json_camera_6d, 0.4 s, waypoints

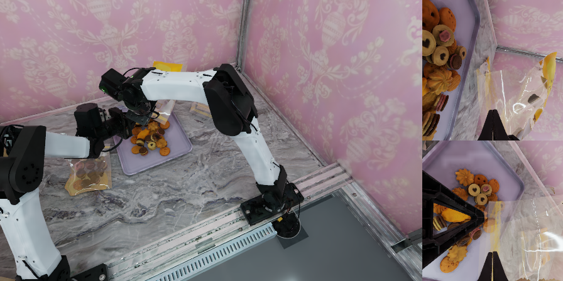R -224 -102 797, -11 3 99, 44 -89 8, 3. L -268 -94 832, 55 -46 70, 3 -83 -56, 0. Camera 712, -1 -63 -78
{"right": {"position": [-0.224, -0.102, 0.797], "rotation": [-0.890, -0.449, -0.083, 0.443, -0.893, 0.076], "gripper": 0.003}, "left": {"position": [-0.268, -0.094, 0.832], "rotation": [-0.834, -0.331, 0.442, 0.028, -0.825, -0.564], "gripper": 0.000}}

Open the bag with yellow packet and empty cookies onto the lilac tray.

{"right": {"position": [-0.224, -0.101, 0.798], "rotation": [-0.897, -0.435, -0.079, 0.430, -0.900, 0.076], "gripper": 0.000}, "left": {"position": [-0.250, -0.103, 0.863], "rotation": [-0.844, -0.311, 0.437, 0.024, -0.836, -0.548], "gripper": 0.000}}
